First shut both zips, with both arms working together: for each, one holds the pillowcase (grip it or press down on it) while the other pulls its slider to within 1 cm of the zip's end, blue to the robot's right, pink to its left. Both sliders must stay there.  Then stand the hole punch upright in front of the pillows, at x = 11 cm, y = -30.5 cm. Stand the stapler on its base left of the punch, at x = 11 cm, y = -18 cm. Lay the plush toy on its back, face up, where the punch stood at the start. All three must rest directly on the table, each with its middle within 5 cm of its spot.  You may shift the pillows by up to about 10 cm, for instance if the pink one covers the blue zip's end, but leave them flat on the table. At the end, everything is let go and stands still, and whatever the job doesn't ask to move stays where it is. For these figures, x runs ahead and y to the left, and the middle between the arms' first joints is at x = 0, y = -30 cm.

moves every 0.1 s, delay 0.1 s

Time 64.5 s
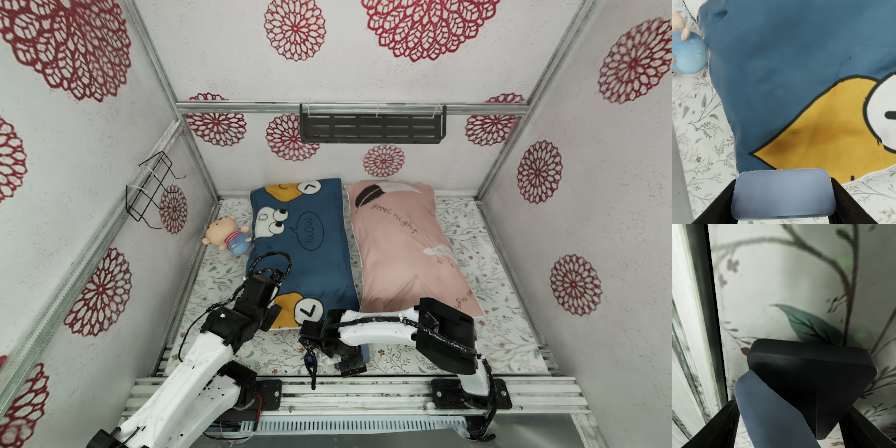C551 R513722304523597502481503598071 L446692334493581558585536461060

R502506501
R502506501
R502495501
R502484501
R502469501 L506502497501499498500
R502455501 L512504495502499495500
R500449502 L514505494503498494500
R507447506501504504500 L519506493506495491500
R517449510502509505500 L526506492508493488500
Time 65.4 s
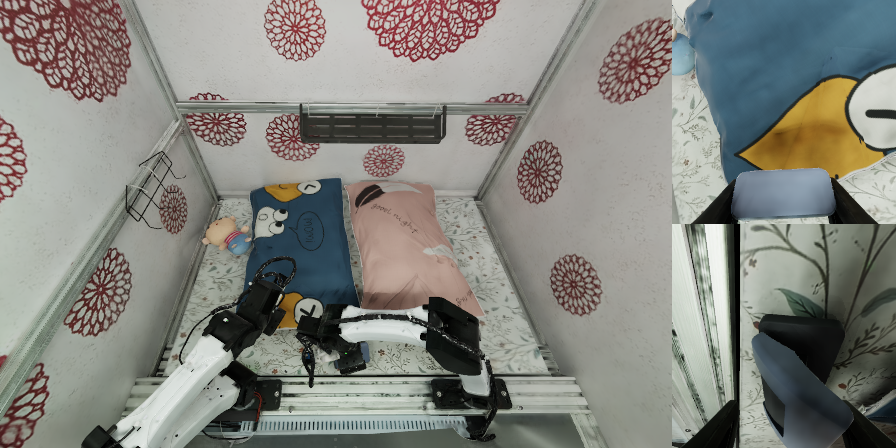C551 R512713304522598502480502598071 L450694331497581559586533460060

R518461510502509504500 L521504495507493489500
R522463514503513506500 L520504495509491487500
R525467516503516508500 L522505495511490485500
R522475513502514506500 L519503496510493488500
R523475515503517508500 L518503496510492486500
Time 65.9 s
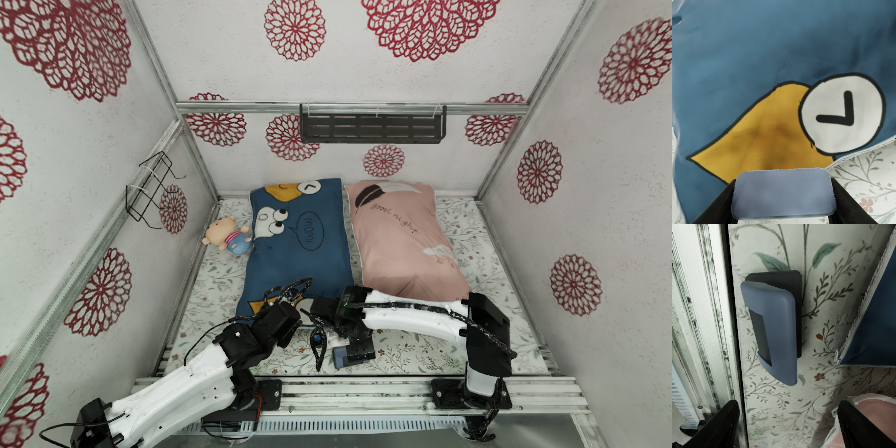C551 R517699309513599503492498600071 L462699326507576564589524461060

R522477516504518510500 L518502497511490484500
R527479520504521512500 L524506490512493482500
R525476524506523515500 L525506489512492480500
R521477525507523516500 L522505490512491479500
R520480524507523516500 L520504491512490479500
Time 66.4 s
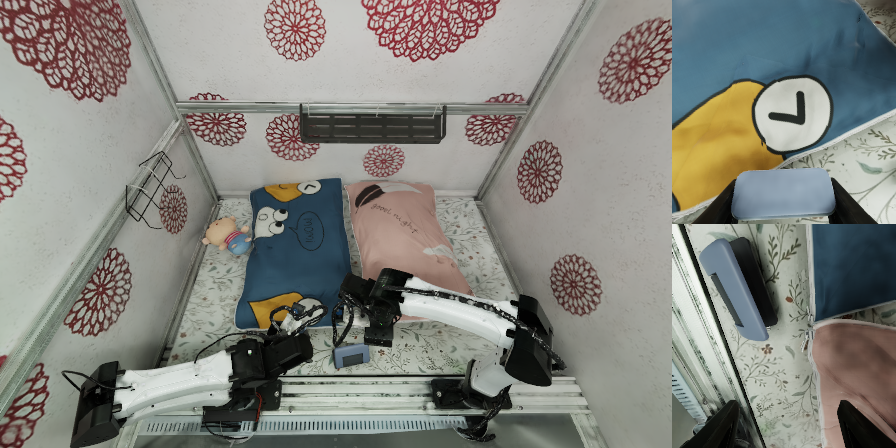C551 R528691316502600506516494599071 L471704319520568571592512463060

R519481525507523517500 L517503490511491477500
R520481525507523517500 L516502490511491476500
R519480526507523517500 L515502490510492475500
R519480526507523517500 L514502491510492475500
R519480527507523517500 L511505495509493479500
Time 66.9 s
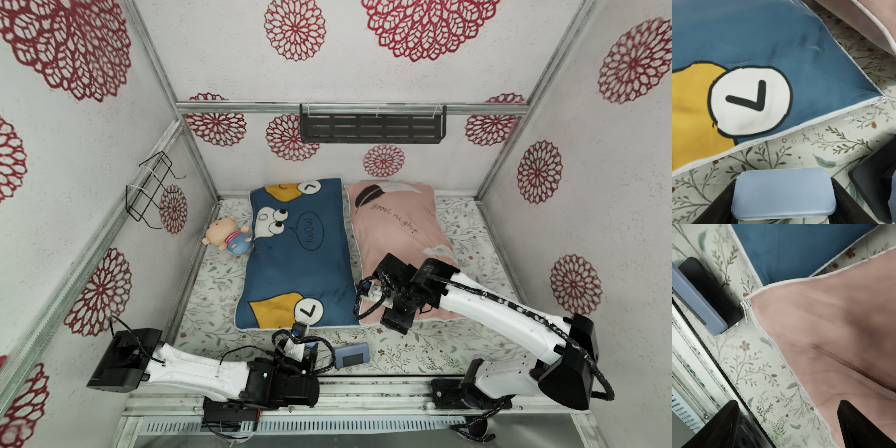C551 R538684324488598514544492589071 L479709311532555577593495464060

R518481526507522517500 L508507498507493483500
R510485519506516514500 L506503501505494487500
R508486517506514513500 L505501502504495490500
R507487517505513512500 L503501503503497492500
R509486519506513511500 L500503504504497496500
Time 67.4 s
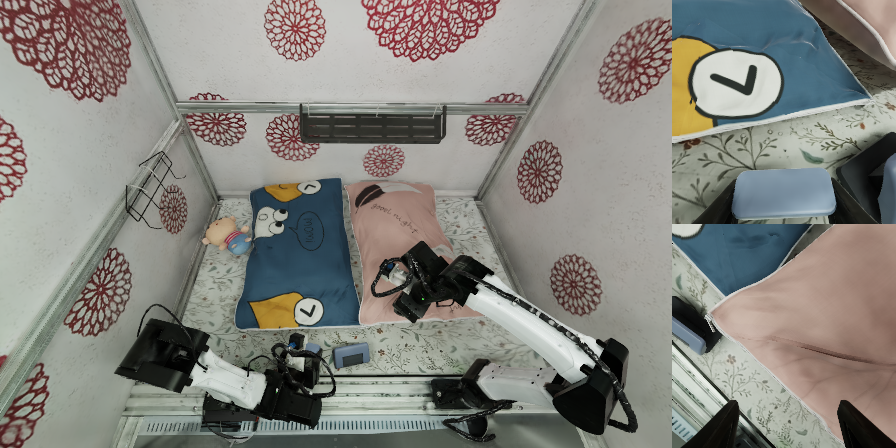C551 R546680331479595523564496577071 L482714309536548580593483468060

R506486516506511510500 L498503504504498499500
R504488513505509509500 L499501504504498499500
R504489512505508508500 L499501504504499499500
R504490513505508508500 L497501504504499500500
R504489512505508508500 L497502504504499501500
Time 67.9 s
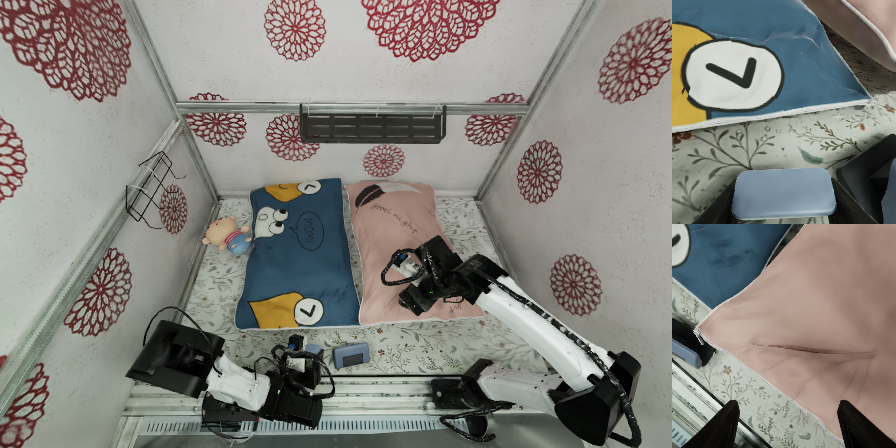C551 R549678334475593528573499569071 L482717309537546581593479469060

R502490511505506507500 L497500504504499502500
R500491509505504505500 L497502504504499502500
R498492507504503504500 L496504504504499502500
R498493507504503504500 L495504504504499503500
R498493507504502504500 L496500504504499502500
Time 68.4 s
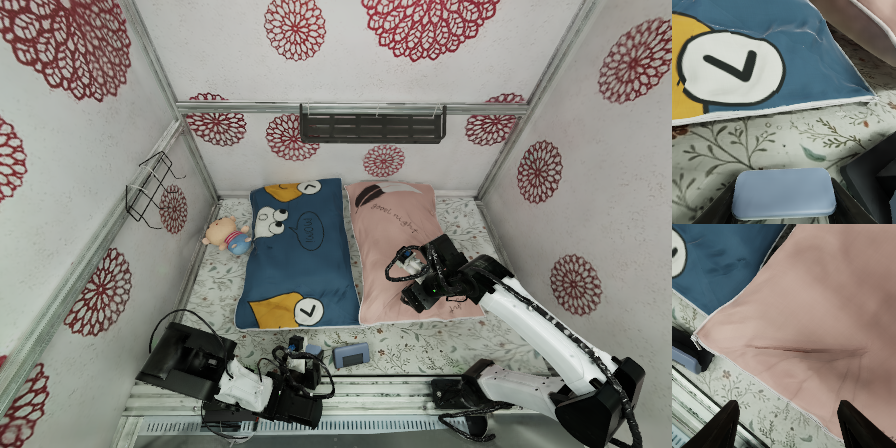C551 R551677336474592530576501566071 L482719309537546581593479470060

R498493507504502504500 L497499503503499502500
R498494506504502503500 L496499503503499503500
R499496504503502502500 L495500503503499503500
R500498503 L495500503503499503500
L496499503503500503500
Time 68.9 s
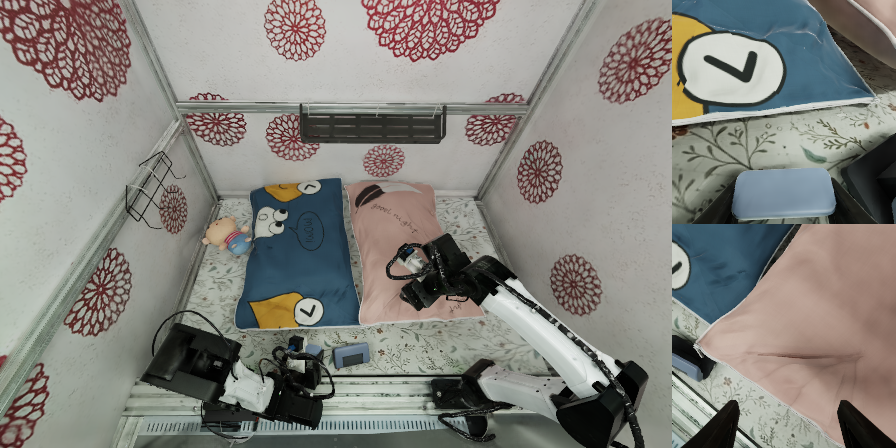C551 R550675337471590533577501564071 L482719310537545582593479470060

L497499502502500502500
L497499502
L497499502
L498499501
L499499501
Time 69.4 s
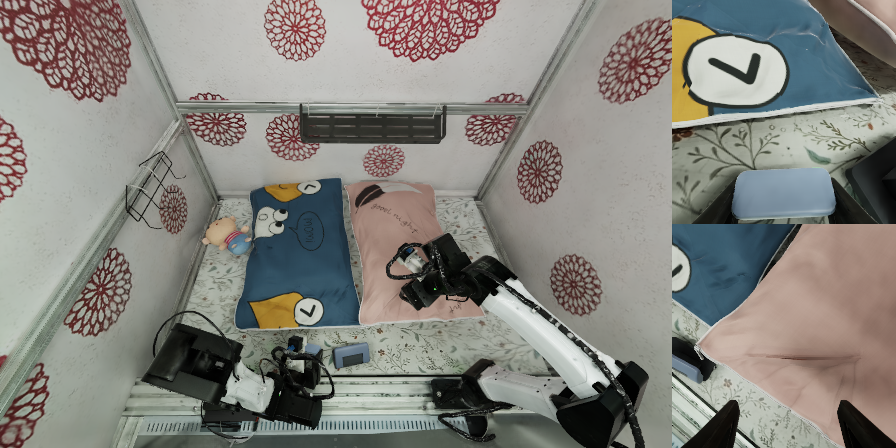C551 R550675337471590534577501564071 L482719310536544582593480470060

hold
hold
hold
hold
hold
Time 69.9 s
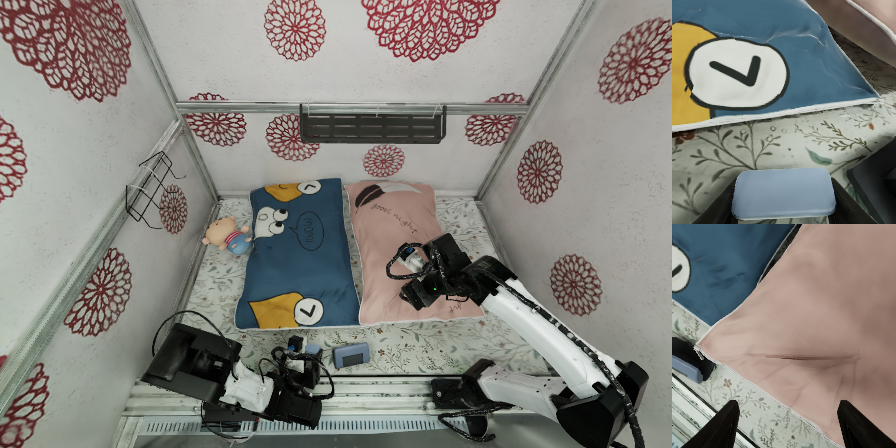C551 R550675337471590534577501564071 L481719310536544582593481469060

L500502500
L501503500
L501503499500500500519
L502502499500500500519
L502501499499500500512
L502502499
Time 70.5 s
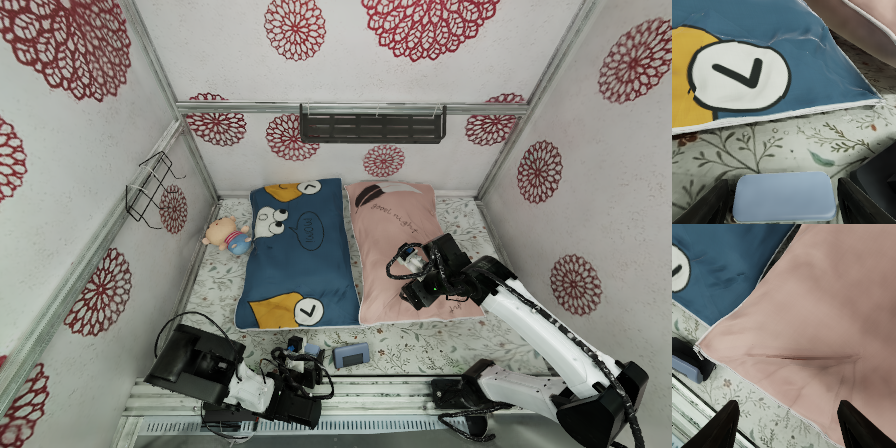C551 R550675337471590534577501564071 L481719311536543583593482469078

L502502498
L502503498
L502492498
L502481498
L501468500
L496463502498499502500
L481472514497493507500
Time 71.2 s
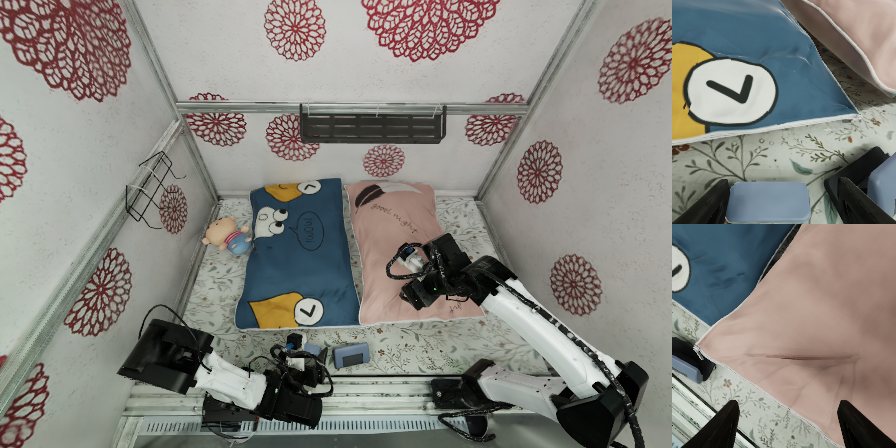C551 R550675337471590534577501564071 L484708310540541582591472470078

L470482524494486510500
L472494521494488511500
L474497520492489510500
L476495521490489506500
L482494518491490503500
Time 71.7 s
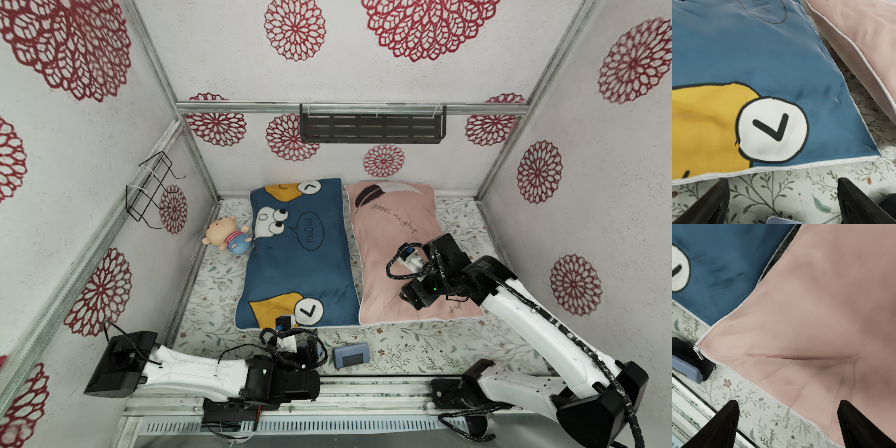C551 R550675337471590534577501564071 L473702321518547586597476493078

L485492519491490501500
L486491520490490500500
L488492518492491499500
L489490519492491497500
L489490521491491496500
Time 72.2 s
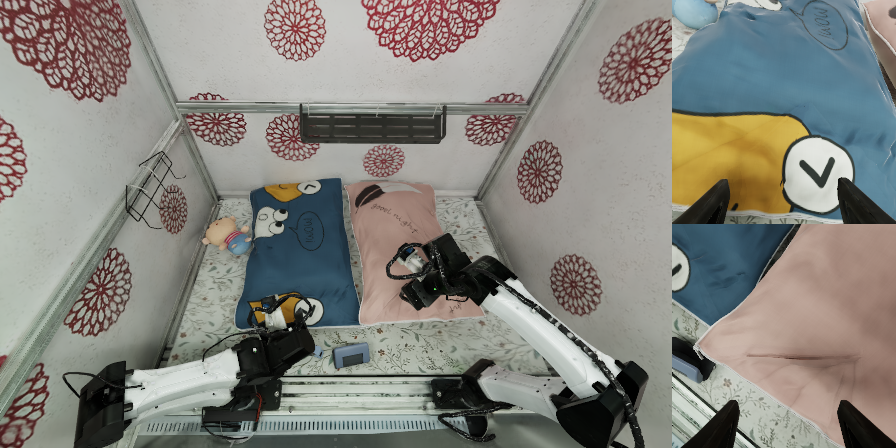C551 R550675337471590533577501564071 L464699329501553585596476514078

L491490520492491496500
L492489522492492495511
L491490524492492493511
L491490523494492493506
L492490527495492491505
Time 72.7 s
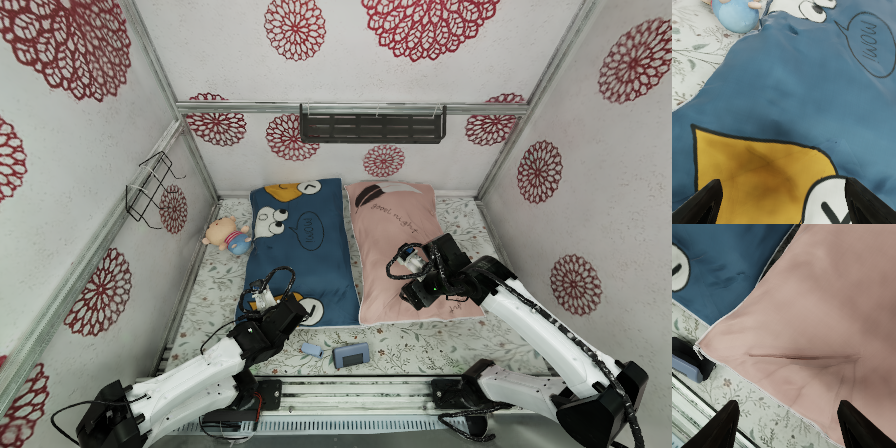C551 R550675337471590533577501564071 L454696337485562577590477536088

L493491530496492490505
L492490530497491490500
L492490533498492490500
L491491536498491489500
L489491537499491489500
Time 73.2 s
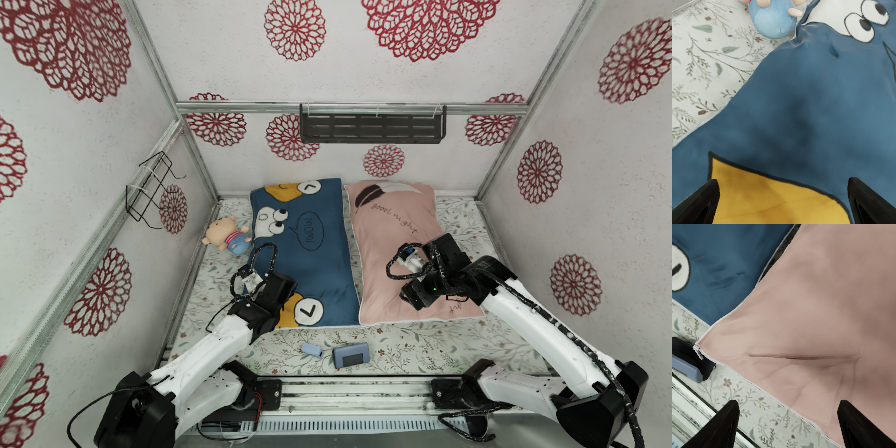C551 R550675337471590533577501564071 L446696346475570567581478554092

L488491539500491489500
L487492540501492489500
L485493542501491489500
L484493544501492489500
L483493544501492489500
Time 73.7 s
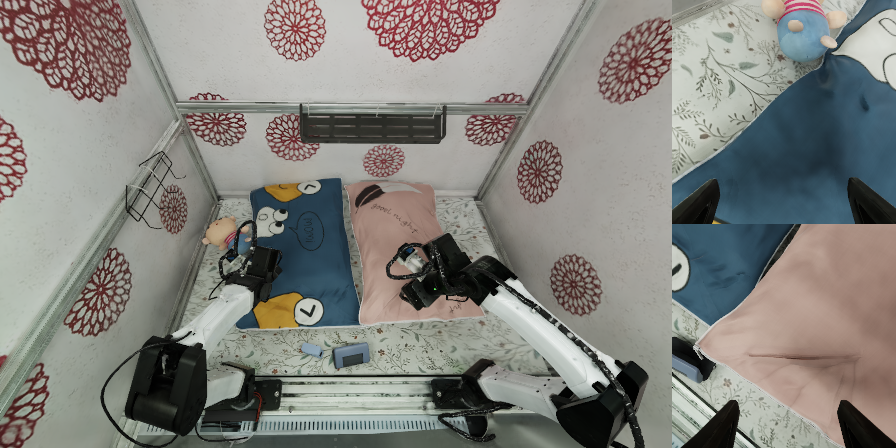C551 R550675337471590533577501564071 L436697359469577556567476570092

L482494545502492489500
L490494533502496491500
L490496532502496491500
L487496533502495491500
L482496537501493491500
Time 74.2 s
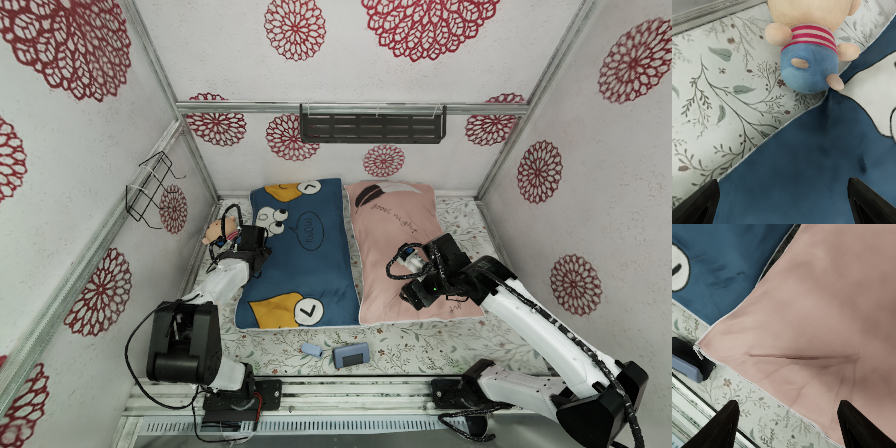C551 R550675337471590533577501564071 L428696371469580551556473578092

L489497527501495492500
L493498522501496492500
L494499519501497493500
L492499521501496493500
L492499519501497493500
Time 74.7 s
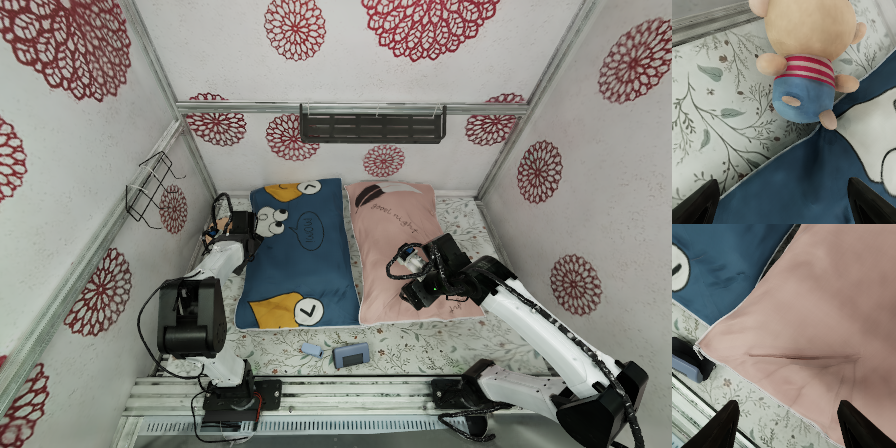C551 R550675337471590533577501564071 L422696381469583547549471582092

L496499516501498494500
L497498514502498494500
L498499513502498495500
L498499513502498495500
L497499514502498495500
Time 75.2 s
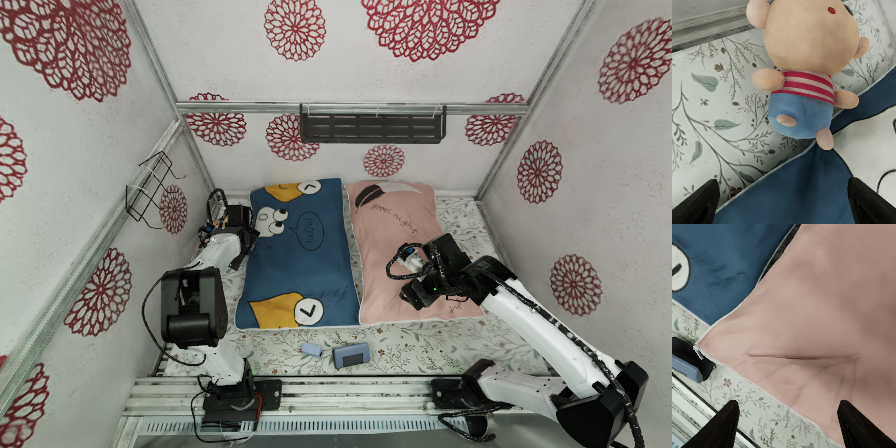C551 R550675337471590533577501564071 L419697384470584545545471584092

L497498514502498495500
L498498512502498495500
L500498509502499496500
L502499507502499496500
L502499507502500496500
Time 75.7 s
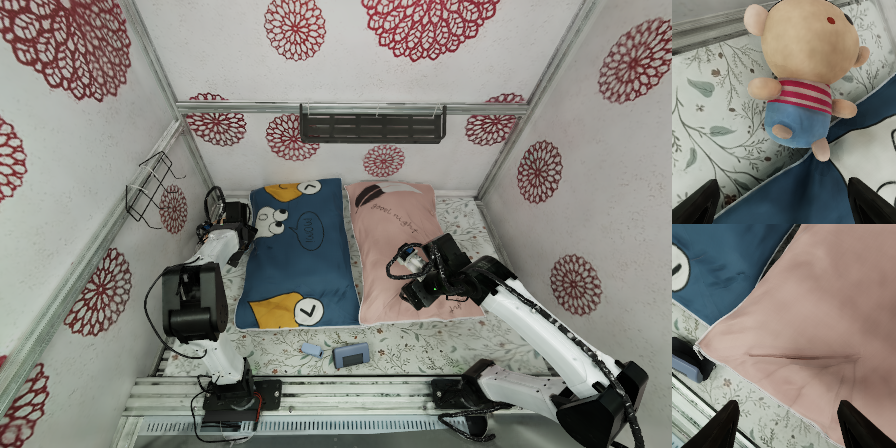C551 R550675337471590533577501564071 L417697387470584545544470585093

L502499507502500496500
L502498507502500496500
L502498506502499497500
L502499504
L501500502
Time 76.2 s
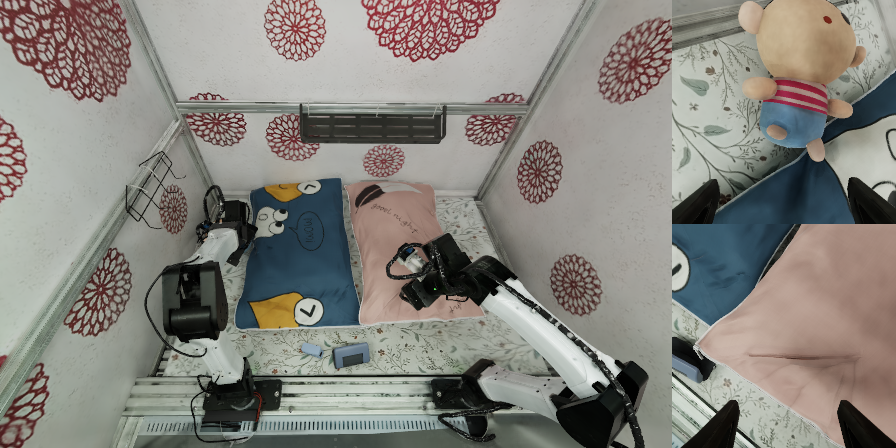C551 R550675337471590533577501564071 L417696388472585545542468585093

hold
hold
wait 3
L497509509498503503500
L494519516497506505500
L490530521497506505500
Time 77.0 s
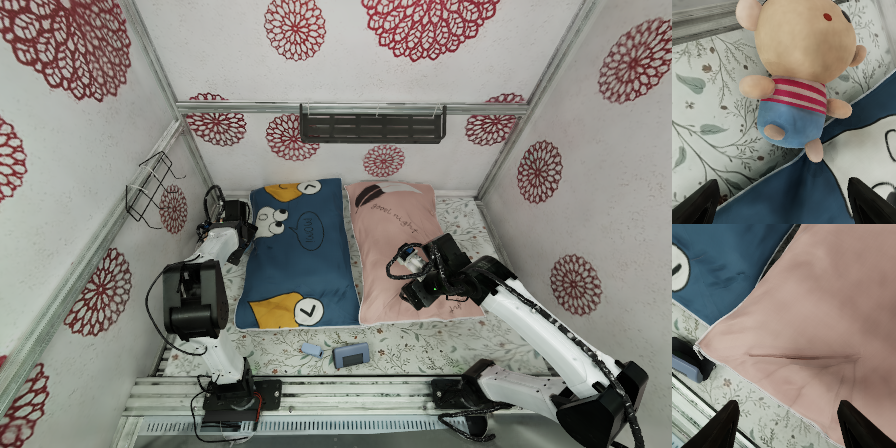C551 R550675337471590533577501564071 L418698389473585545542468585093

L488532519498504505500
L487525518500503504500
L490511516503502503500
L491508514503502503500
L492509511502502502500
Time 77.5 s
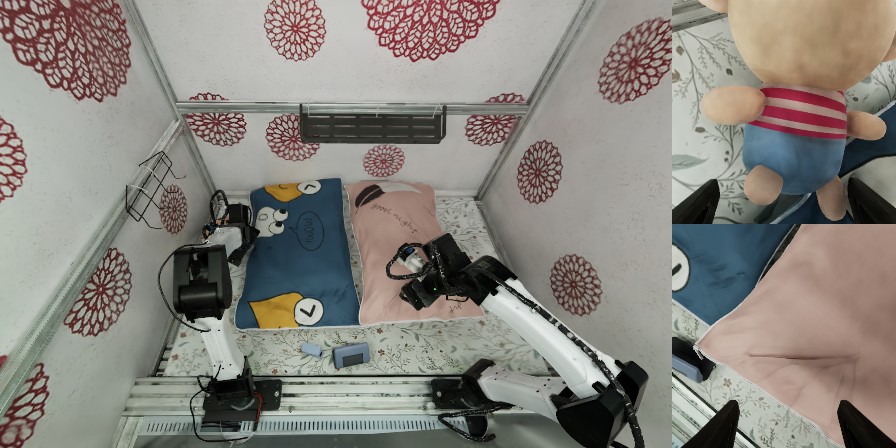C551 R550675337471590533577501564071 L415710395473586543545472585093

L493511511501502502500
L494510509
L496506508
L496504507
L496505506
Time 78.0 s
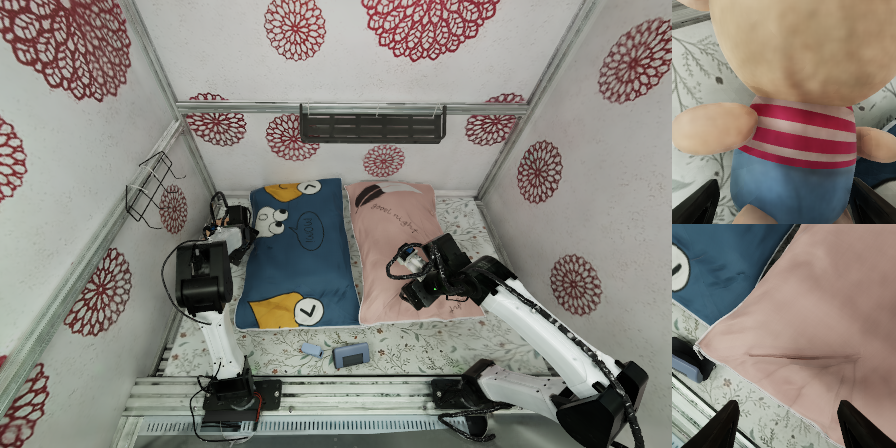C551 R550675337471590533577501564071 L413714398472586543545472585093

L496507506
L496508506
L496507505
L497504504
L498502502
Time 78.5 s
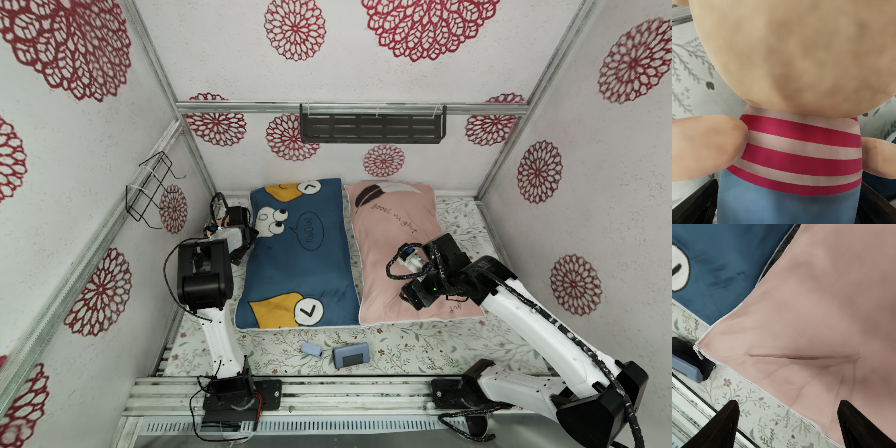C551 R550675337471590533577501564071 L412716399472586544546472584093

L498501502
L498501502
L498501502
hold
hold
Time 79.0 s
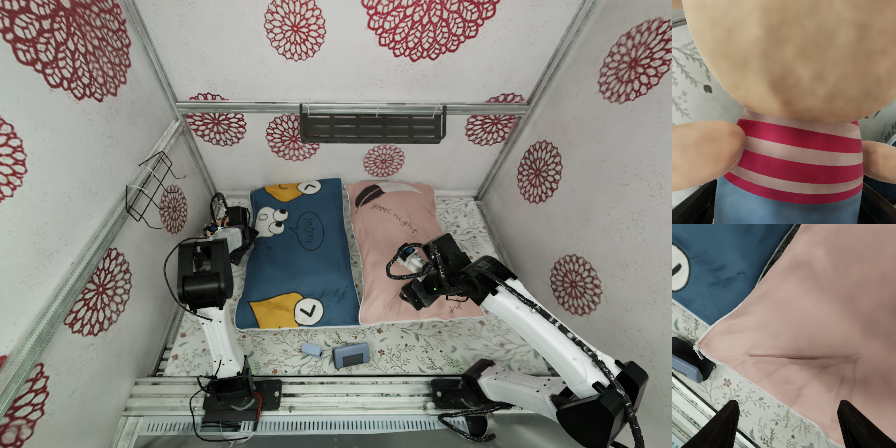C551 R550675337471590533577501564071 L411716400472585544546472584093

hold
hold
hold
L500500499500500500494
L500500499500500500494
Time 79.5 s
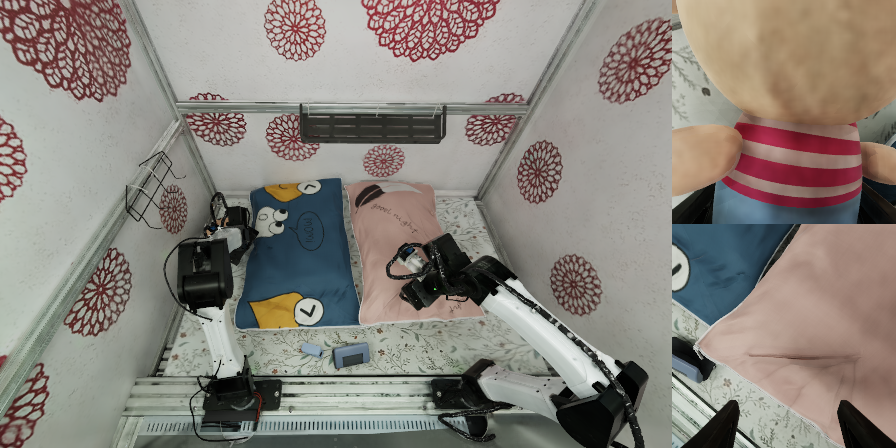C551 R550675337471590533577501564071 L411716400472585544547472584092

L500500499500500500488
L500501499500500500488
L500501498500500500488
L500501498500500500488
L501501498500500500488
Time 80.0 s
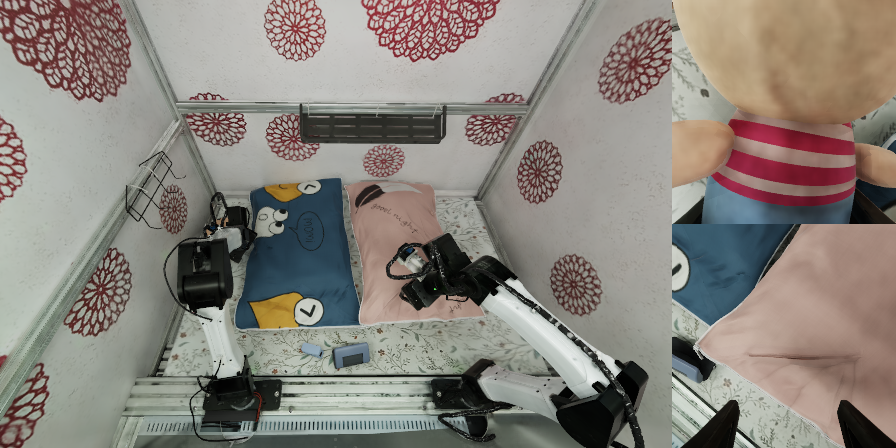C551 R550675337471590533577501564071 L411716400472585545547472583074

L501501498500500500488
L501501498500500500494
L501501498499500500494
L501493498499500500494
L501485498499500500504
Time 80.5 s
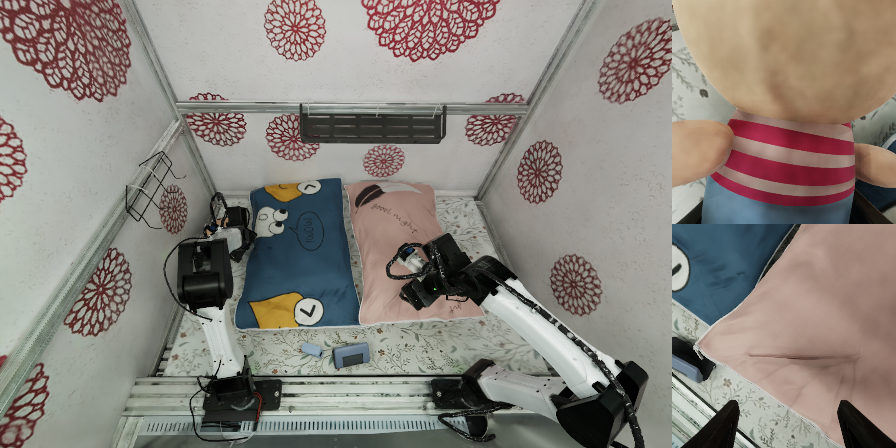C551 R550675337471590533577501564071 L411716400472585545547471583073

L500473498
L500462498
L500453499
L500447502
L500450504504500501500
L500456503503500501500
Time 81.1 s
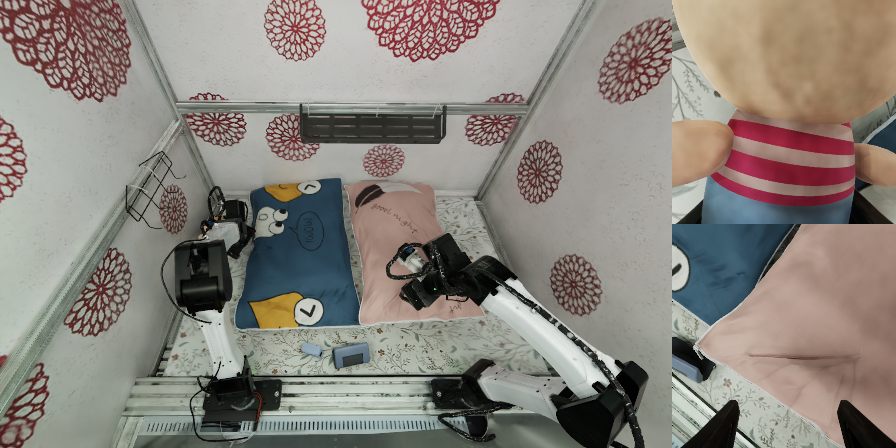C551 R550675337471590533577501564071 L411707400472586543547474584073

L500468501
L500475501
L500478502
L500477503504499501500
L499476505505499501500
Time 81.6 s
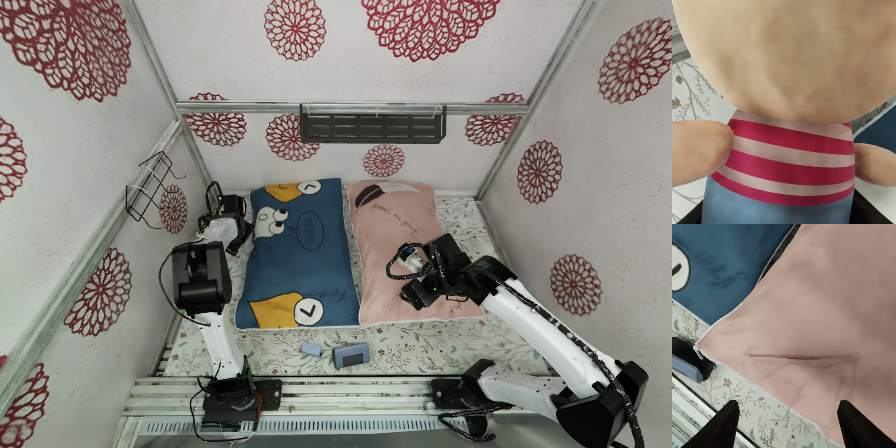C551 R550675337471590533577501564071 L411705399472587541547475585073

L499478506505500501500
L499483505504499501500
L500493502
hold
L499505498
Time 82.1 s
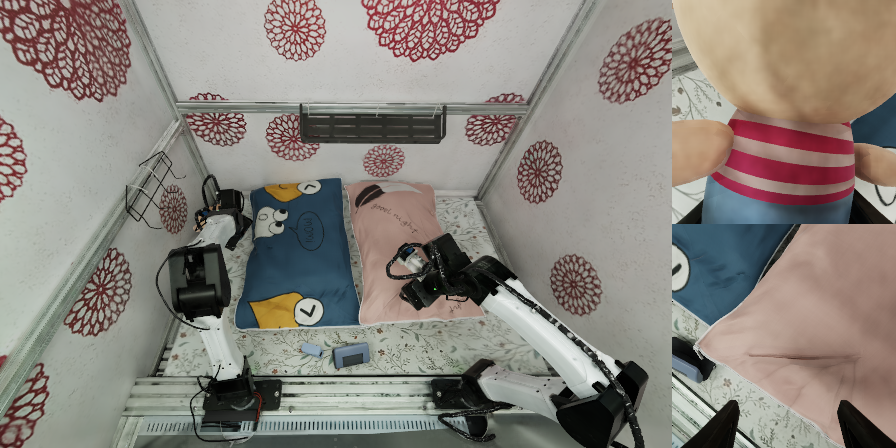C551 R550675337471590533577501564071 L411698400472585545547471583073

L499504498
L499504499
L499504499
L499504499
L499504499
L499504499
L500504499
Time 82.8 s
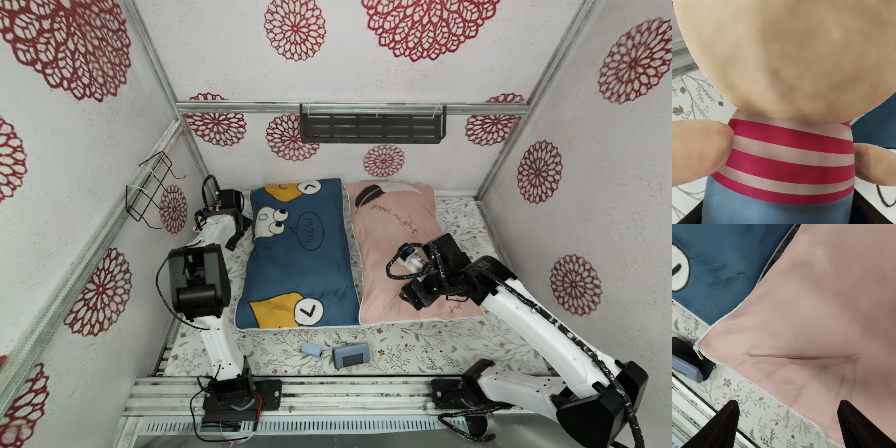C551 R550675337471590533577501564071 L411698400471585545547472584073

L500504499
L500504499
L500504499
L500504499
L501504499
L500504499
L500503500
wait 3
L513495497500503500500
L525489493500505500500
L537483489500508500500
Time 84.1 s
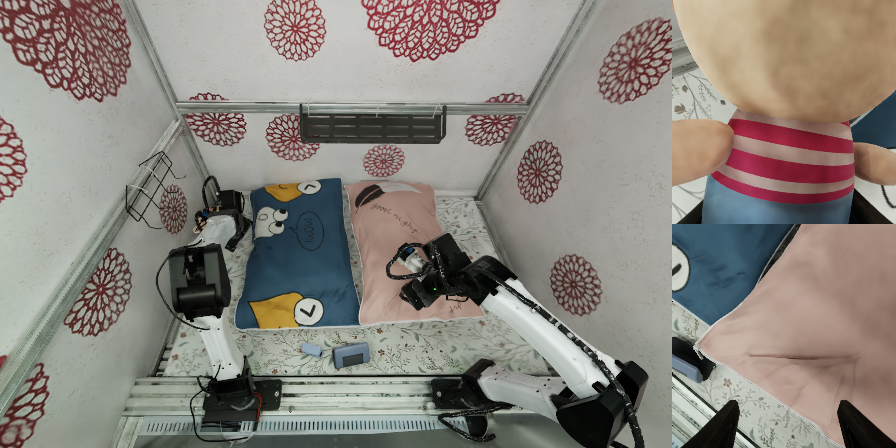C551 R550675337471590533577501564071 L412699399471585544547473584073

L543473487501509499500
L542465485503508499500
L529469487503505500500
L529476485502505500500
L532481483500505500500
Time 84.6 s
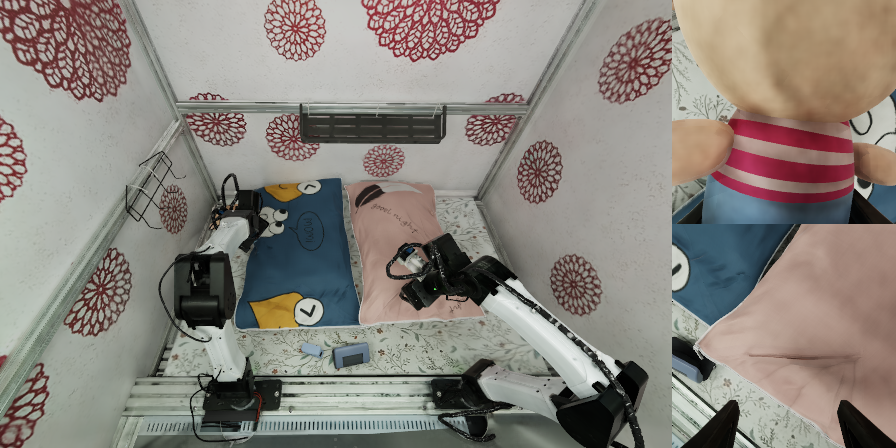C551 R550675337471590533577501564071 L427694396477585547557472578073

L538482480500506500500
L531481484501505499500
L530481484501505499500
L531484483501505500500
L537487480501506500500
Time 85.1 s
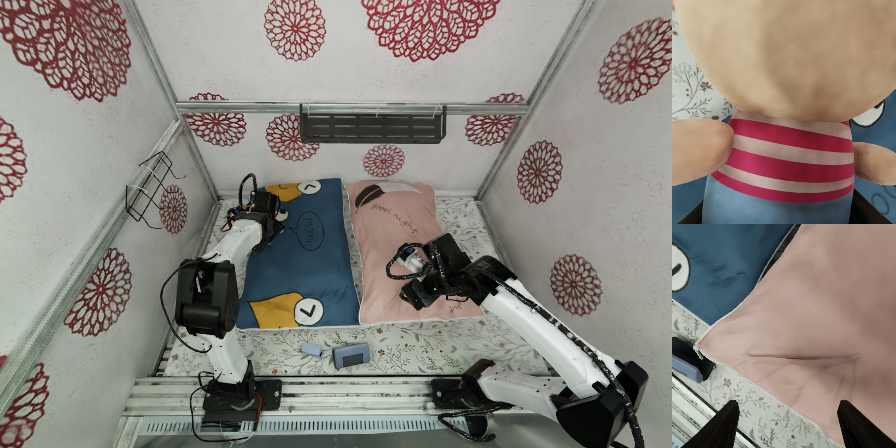C551 R550675337471590533577501564071 L441691392481585549563472572073

L531488482501505500500
L531487484501505500500
L531487484501505500500
L535488482501506500500
L529489483501505500500
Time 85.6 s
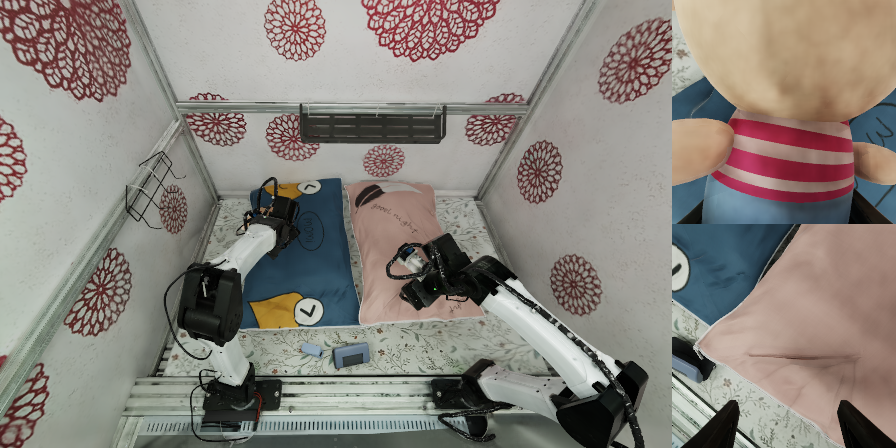C551 R550675337471590533577501564071 L455691387486586550570473566073

L529489483501505500500
L530489483501505500500
L534489482502506500500
L526489485502504500500
L522493486501503499500
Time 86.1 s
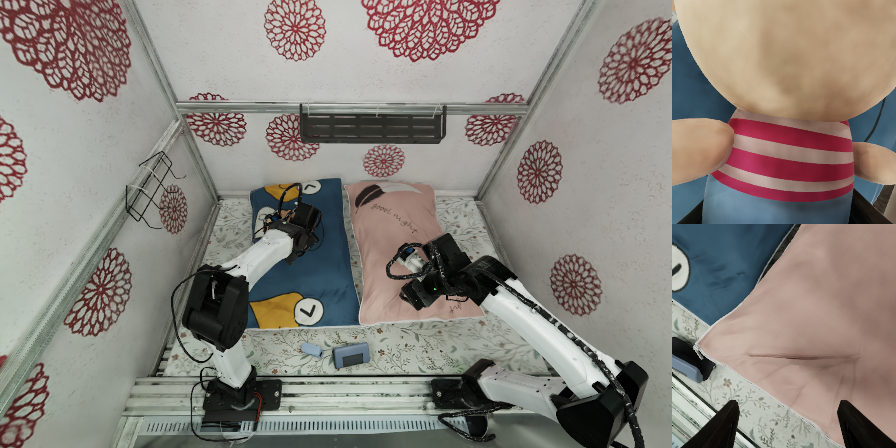C551 R550675337471590533577501564071 L471691382491586551577473558073

L517496488501502500500
L514498489501502500500
L510504491
L504506495
L500506499
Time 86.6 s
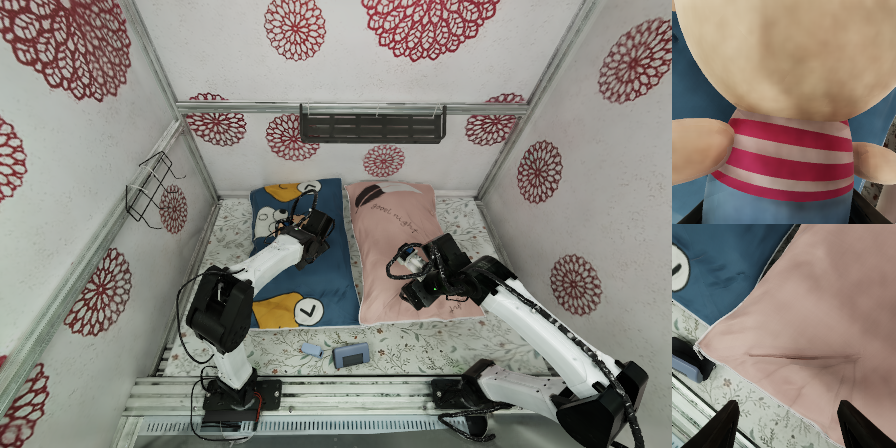C551 R550675337471590533577501564071 L478693378493586551579474555072

L500504501
L500501502503499499500
L500502502
L499503501
L500505501
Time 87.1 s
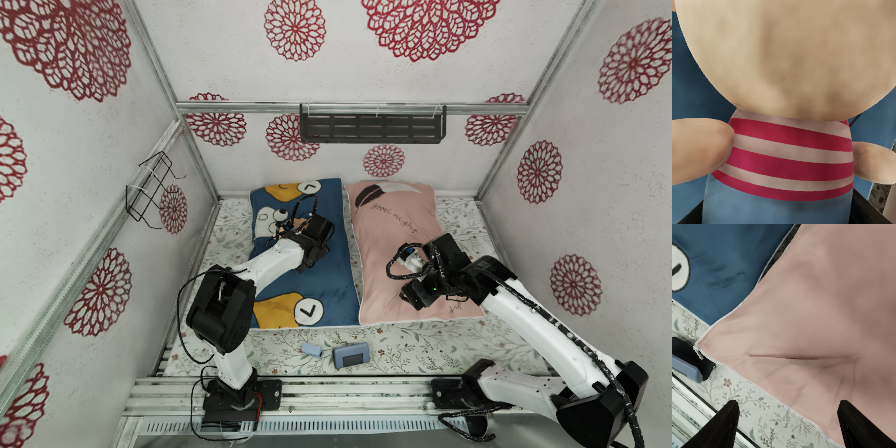C551 R550675337471590533577501564071 L478696378494585552579473555072

L499507500
L499505499
L499505498
L500504497
L500504497
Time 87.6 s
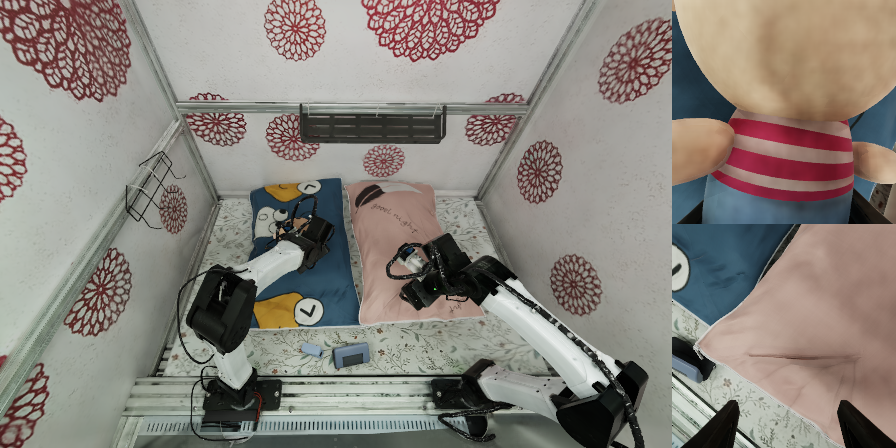C551 R550675337471590533577501564071 L478697378494584554579471555072

L500503497
L499503497
L499503497
L499503497
L499503497
L499503497
L499503497
L499503497
L499502497
L499502497
L499502497
L499502497
L499502497
L499502497
L499502497
L499502498
L499502498
L500502498
L500501498
hold
R489501504 L500501499499500500521
R479501508501501501500 L500501499499500500521
R467501514502502502500 L501492495500500500514
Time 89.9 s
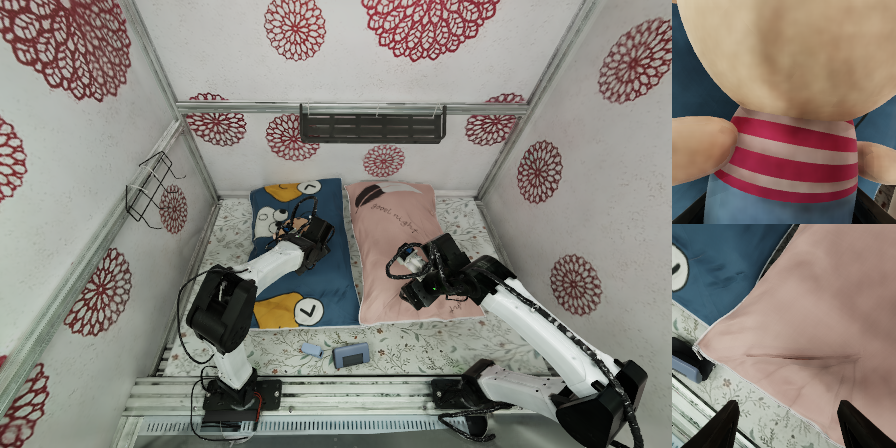C551 R549676338472590533577501564071 L477698377493585552579473555086

R458499518504503504500 L504479494
R461497520505505504500 L505473494504501499500
R461496521506506505516 L507459490506501498500
R462496521506506505516 L507446489508500497500
R460496521506505505509 L508439488509499496500
